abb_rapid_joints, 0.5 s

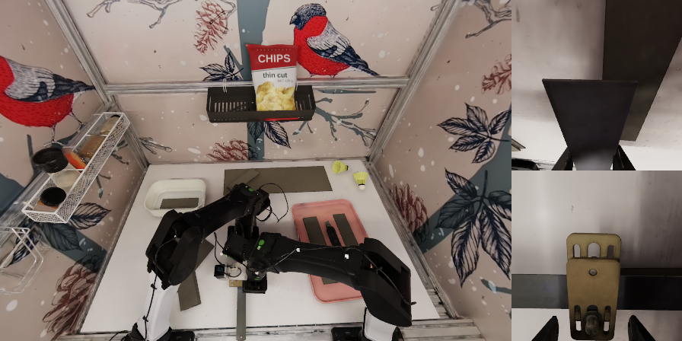R joints 65 105 76 -51 -2 -27, 158 35 65, 3 17 -98, 100 0 3, 51. L joints -40 123 99 -82 7 -41, 252 64 63, -27 9 -96, 1 -100 -9, 27. Camera -62 18 811, 68 -1 -73, -2 -100 -1
T_ROB_R: MoveAbsJ [65.0,104.9,76.0,-51.1,-2.4,-26.6], vmax, fine, tool0;
T_ROB_R: g_MoveTo 51.1;
T_ROB_L: MoveAbsJ [-40.5,122.7,99.4,-81.7,6.9,-40.6], vmax, fine, tool0;
T_ROB_L: g_MoveTo 27.0;

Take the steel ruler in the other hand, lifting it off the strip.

T_ROB_R: MoveAbsJ [57.4,98.9,69.7,-50.6,-1.8,-21.0], vmax, fine, tool0;
T_ROB_R: g_MoveTo 65.8;
T_ROB_L: MoveAbsJ [-32.4,114.5,88.8,-80.0,4.5,-32.7], vmax, fine, tool0;
T_ROB_L: g_MoveTo 12.8;
